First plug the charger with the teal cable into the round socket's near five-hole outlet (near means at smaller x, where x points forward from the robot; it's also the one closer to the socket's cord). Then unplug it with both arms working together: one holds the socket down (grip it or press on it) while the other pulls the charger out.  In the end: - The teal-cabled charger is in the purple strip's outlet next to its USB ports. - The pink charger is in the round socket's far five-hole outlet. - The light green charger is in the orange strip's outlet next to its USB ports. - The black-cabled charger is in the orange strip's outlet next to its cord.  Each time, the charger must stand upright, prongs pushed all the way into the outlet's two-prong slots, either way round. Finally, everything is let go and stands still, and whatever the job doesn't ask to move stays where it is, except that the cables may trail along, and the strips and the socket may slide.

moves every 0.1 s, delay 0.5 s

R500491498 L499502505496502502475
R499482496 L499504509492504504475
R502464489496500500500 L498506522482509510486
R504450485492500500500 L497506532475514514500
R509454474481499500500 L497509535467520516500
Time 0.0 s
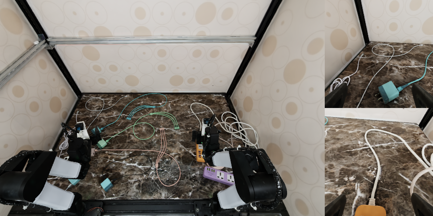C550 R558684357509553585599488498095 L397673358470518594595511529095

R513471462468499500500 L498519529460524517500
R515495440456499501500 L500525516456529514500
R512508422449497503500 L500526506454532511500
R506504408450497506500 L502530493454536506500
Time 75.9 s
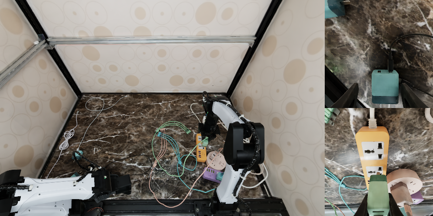C550 R556677340495597475599503490025 L431698290469591528572503569062

R502504495 L503503501
R501503497 L502503501
R501501498 L502503501
L501502501
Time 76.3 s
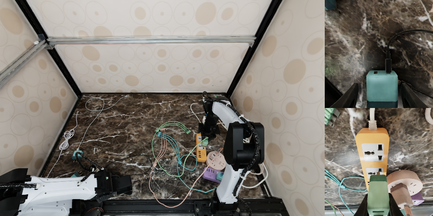C550 R556677340495597476599503490025 L433701291471591528573502569062

L502501501
hold
hold
hold
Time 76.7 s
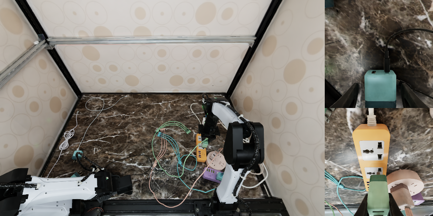C550 R556678339495596474600503491025 L433701291472592528573501569062

hold
R500501500 L500500500500500500460
R501503500499500500490 L500499500500500500460
R501504500 L500500500500500500460
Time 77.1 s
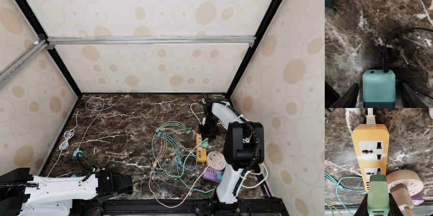C550 R556679339495596474600502491025 L433702291472592528573501569062

R501504500 L500500500500500500460
R500505499498500500490 L500500500500500500460
R500505499 L500500500500500500460
R500504500
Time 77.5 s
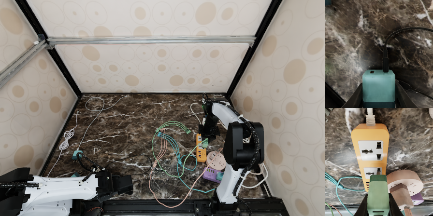C550 R556679339496596474600502491025 L434702291472592529573501569042

R500502500
hold
hold
hold
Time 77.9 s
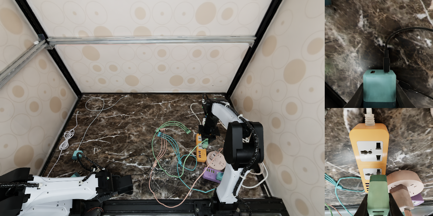C550 R556680339496596473600502491025 L434702291472592529573501569040

R500503500 L500496500
R500506500 L500491500
R500508500 L500480500
R500509500501500499490 L500469500
R500509500 L500462500
R500511500 L496460498
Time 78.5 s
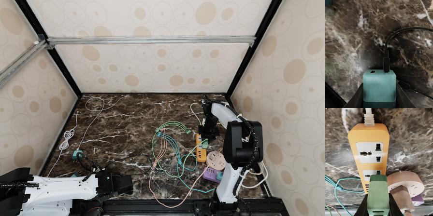C550 R557680339496596472600502491025 L434702291472592529573501569040

R500512500 L492468497499500504490
R500513500 L490475496499500504490
R500511500 L491485497499500504490
R500512500 L493490498
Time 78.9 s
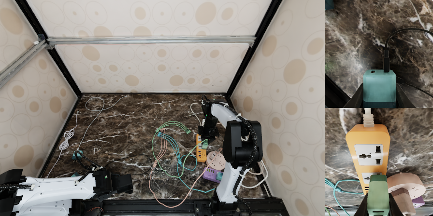C550 R557682339496596472600502491025 L435697292474592529573499569040

R500513500 L496493499
R500514500 L498494499
R500514499 L499494499
R500514499 L499495500
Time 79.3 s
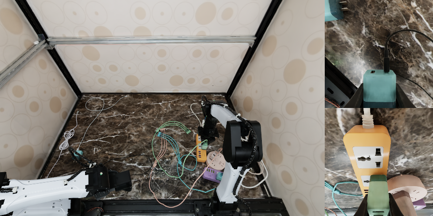C550 R557683339496596472600502491026 L435688291474592529573499569040

R500514499 L499496500
R500514499 L499498500
R500514499
R500514499
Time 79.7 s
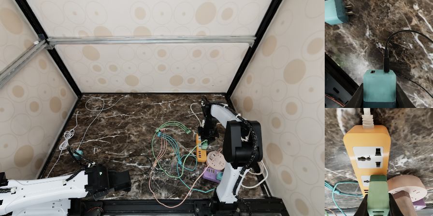C550 R557683339496596473600502491026 L434687291472592528573501569040

R500514499
R500514499
R500514499
R500514499
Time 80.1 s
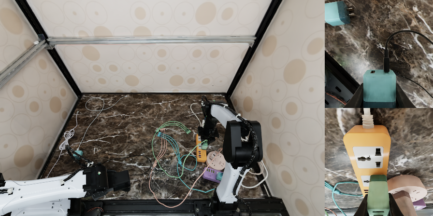C550 R557683339496596473600502491026 L433686291472592528573501569040

R500514499
R500514499
R500514499
R500514499 L506499503499503498490
R500514499 L512499505498506496490
R500514499 L527497510494515490490
R500514499 L541497513491522485490
R500507499499501499506 L553496516488529480490
R500500499 L561496516487534478490
R500500499500501499524 L563496519489537477490
R500500500500500499523 L564497520491539477490
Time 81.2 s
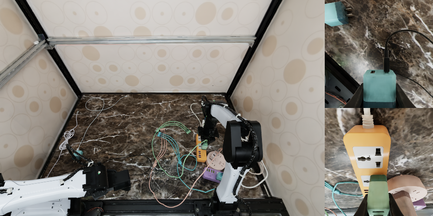C550 R557683339496596473600502491026 L435685292473592529575501567040

R500500500500500499514 L561498524498540477490
L560498528504541476490
R499495500 L557497533510541474490
R499489500 L557496537514541473490
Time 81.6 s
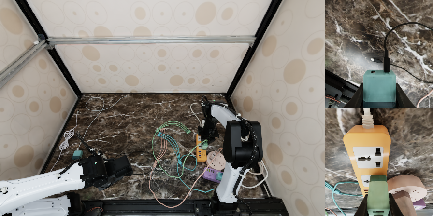C550 R557683339496596473600502491030 L446683296493597523587494550040

R499473501502501500500 L554497538517541474490
R499456502504501500500 L553496537519541474490
R499437505511501500500 L549493537523540475490
R498423503517500500500 L545490537526538476490
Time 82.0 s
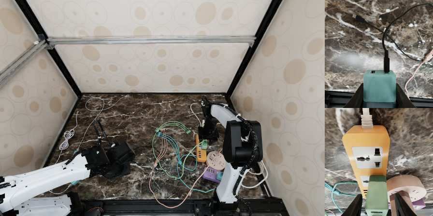C550 R557683339496596473600501491048 L459683302515598516596482520040

R491421506522499502500 L538487537531536478490
R483426510524497503500 L533485538535535479490
R466447520523494506500 L529483538538534480490
R450464529522490509500 L527480538540533480490
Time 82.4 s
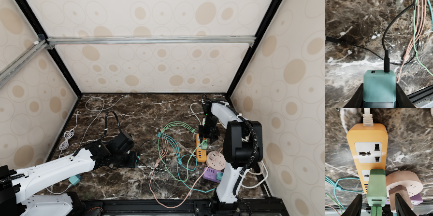C550 R557678340497596473600501491048 L469684312538591517592464487040

R435477536521488512500 L526477538542533480490
R426481543523487515500 L525475537543532480490
R420481544524486517500 L522472534545532482490
R416481543523486519500 L519469531547531483490
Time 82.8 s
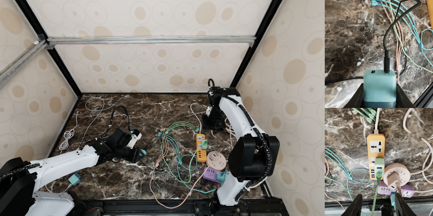C550 R555656342496600494600503494048 L474685321555581521579459454040

R413478538522486520500 L513465526549529485490
R410473535522485521500 L509462522550527487490
R407469528522485523500 L504460518551525490490
R406466522521484524500 L501459516552524491490
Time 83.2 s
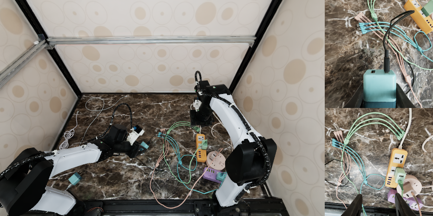C550 R538651348489599509599510510048 L477686331569568526560468426040

R407464515519484524500 L499461514552523493490
R408463510518484524500 L497463512552522494490
R416468506517486523500 L497463510552522494490
R424472503515488522500 L496462509552521494490
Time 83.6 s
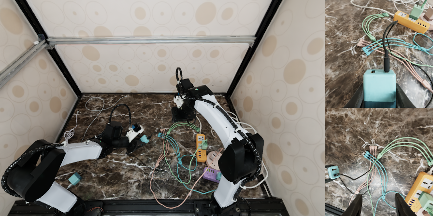C550 R515650355474594519594520529048 L477683340579552532541493409040

R444483504512492518500 L497464506548520495490
R460496504509496514500 L498465503544518495490
R474501505506498510500 L501467501537516495490
R478496506506499509500 L502470500531514495490
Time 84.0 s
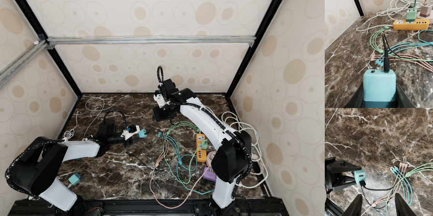C550 R491647355456587524583529547048 L474678348585538536527528408040

R480486507507499510500 L504473499524511495490
R482483507507499509500 L504476497519509495490
R484483506506499508500 L504479496516508496490
R484482505506499508500 L503481497514507496490
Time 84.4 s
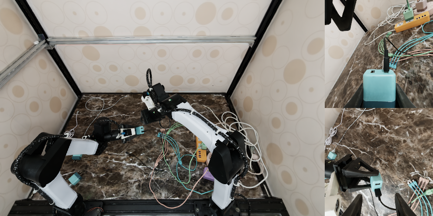C550 R478648353447581525576533555048 L471674352590525536516556419040

R484482505506499508500 L503482497513507496490
R485482505506499508500 L503484498511506496490
R487483504505499507500 L502486499509504497490
R491486504504499506500 L501489500507502498490
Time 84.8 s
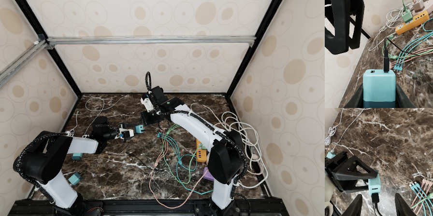C550 R477650354446580526576534555048 L471671353592520534513566426040

R494488503503499505500 L500492501505501498490
R496491501502499503500 L500495501503500499490
R499493500 L500498501
R500495499
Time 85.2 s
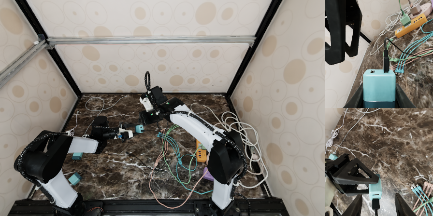C550 R475649354444578527575535556048 L471669352594516530511570429040

R501495500
R501495500
R501495500
R501495500
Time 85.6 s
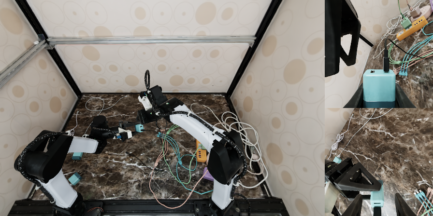C550 R473647355440575529573536557048 L472667352595512529511574433040

R501496500
R501496500
R501496500
R501496500
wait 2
R501503499
R501503499
R501502500
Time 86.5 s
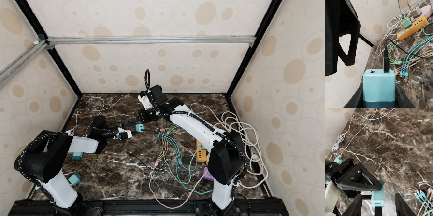C550 R473646355440574529573537558048 L472666352595512529511574434040

R501502500
R501502500
hold
hold
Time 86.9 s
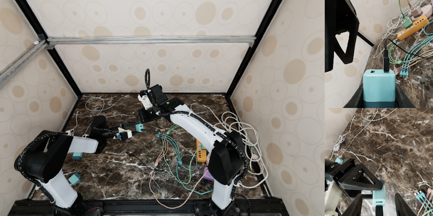C550 R473646355440574529573537558048 L472666353595512530511574434040

hold
R500508496
R500514492
R499525486
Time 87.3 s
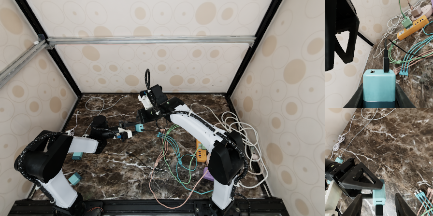C550 R473646355440574529573537558048 L472667353595513530511573433040

R496532482
R491531488
R488527495503502502500
R489516504504502503500
R491512507504502502500
R493508507503502501500
R495510505
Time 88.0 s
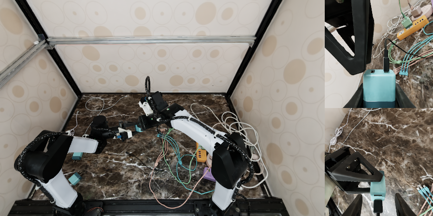C550 R474654349441576526573537558048 L472667353595513530511573433040

R497512503
R498513503
R498513502
R498513502
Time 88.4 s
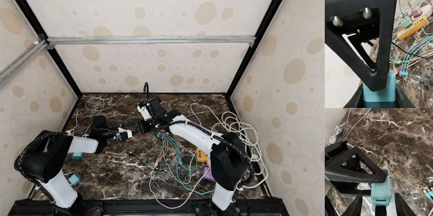C550 R471657348439574527572537559048 L472667353595513530511573433040

R499513501
R499513501
R500510501
R500506501
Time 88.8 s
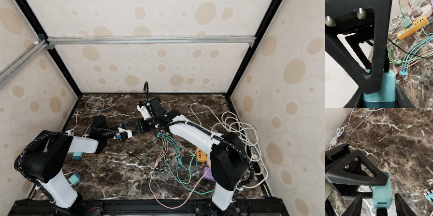C550 R471656349438573529572537559048 L472667353595513530511573433040

hold
hold
hold
R500499499500500500460
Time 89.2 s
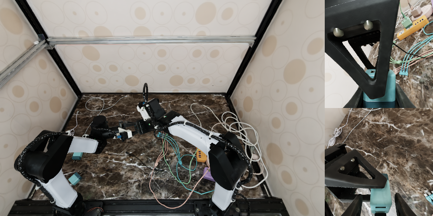C550 R470659349439574529573536558048 L472667353595513530511573433040

R501499499500500500460
R501499499500500500473
R500499499500500500476
R500499499500500500476
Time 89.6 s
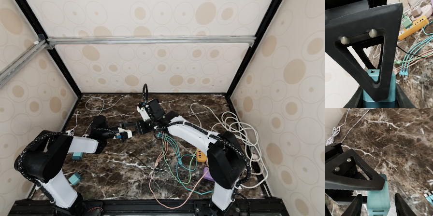C550 R470660349440574529573536558048 L472667353595513530511573433040

R500499499500500500476
L500500500500500500530
L499500500500500500530
L495499499500500500527
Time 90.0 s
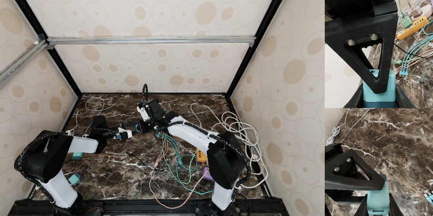C550 R470660349440574529573536558026 L472667353595513530511573433040

L491499497
R503494498 L479497493
R506490496 L469495488
R516481492501501500490 L460487484
R524471487501503500490 L458480481503503500500
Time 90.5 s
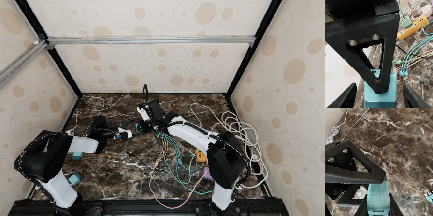C550 R470660349440575529573536558026 L472667353595513530511573433068

R538466492505511497490 L461478479503504500500
R546466500509518494490 L466480478501505500500
R556477510511528490490 L477488479499506500500
R563487518512535487490 L485493481497506499500
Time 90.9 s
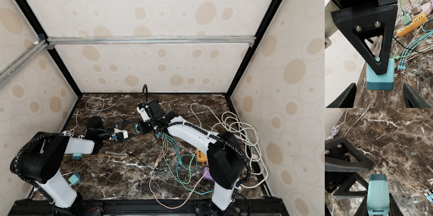C550 R471660349440575529573536558026 L464668352594514532513572432068

R568492522514540484490 L494495486498505499500
R572492525515542484490 L498494491499504499500
R574489525515542484490 L500492494501503499500
R575487523514541484490 L500491496502503499500
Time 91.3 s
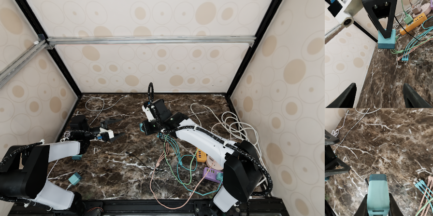C550 R479652345445574538579531553026 L451660350593512535514575435068

R579490518505534487490 L500491497502502499500
R584494513495527489490 L500491497502502499500
R588500505482517493490 L499492498
R583501498472508497490 L499494499
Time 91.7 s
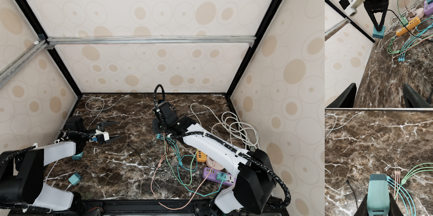C550 R496651350474575561596514525026 L448661346594514532513572432068

R570505490464500503490 L499497500
R559515483457494506490
R544531474452490507490
R534539466449489509490
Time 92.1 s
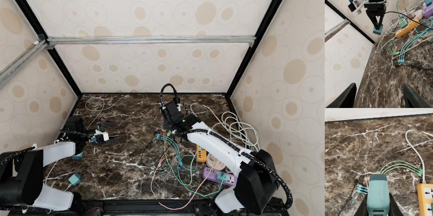C550 R517652355503576565600501494026 L448660346594513531512573432068

R525538463451490509490
R521533464455492509490
R517529468463494507490
R514526471468496505490
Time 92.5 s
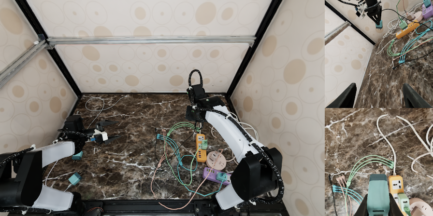C550 R542652359507591541599500484026 L448659345595512530512573433068

R511520475475497504490
R509515480481498503490
R507507482486498503490
R505502484490499502490
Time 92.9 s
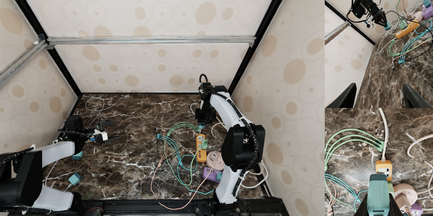C550 R553665357499600499599500489026 L448659345595512530512573433068

R503498486492499502490
R502498486492499502490
R502498486492500502490
R502498486492500502490
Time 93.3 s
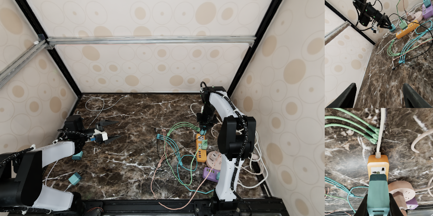C550 R556674355498598481600501491026 L448659345595512530512573433068

R502498486492500502490
R502498486492500502490
R502498487493500502490
R502498490494500501490
R500498493496500501490
R500499496
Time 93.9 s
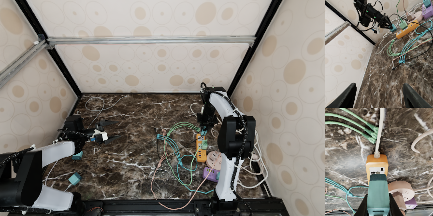C550 R556674354498598479600501492026 L448659345595512530512573433068

R500499497
hold
hold
hold
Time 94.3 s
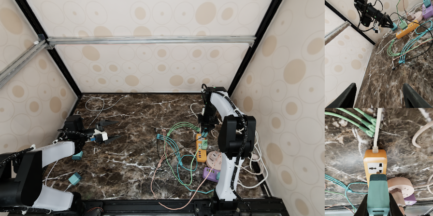C550 R557674352496597475600502491026 L448659345595512530512573433068

hold
R501504500
R502508500502500499490
R503511499
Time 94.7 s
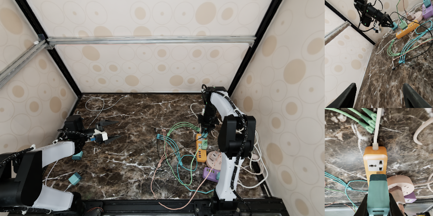C550 R557674351496596473600502491026 L448659345595512530512573433068

R503513499
R503509502503500498490
R503507504504500498490
R503505504503500499490
R502504502503500499490
R502502502
R502502501
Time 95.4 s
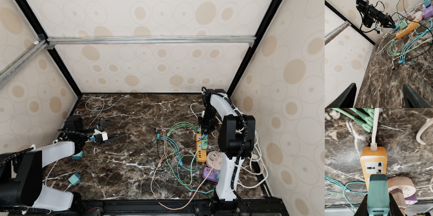C550 R557677350495596471600502491026 L448659345595512530512573433068

hold
hold
hold
R501498501
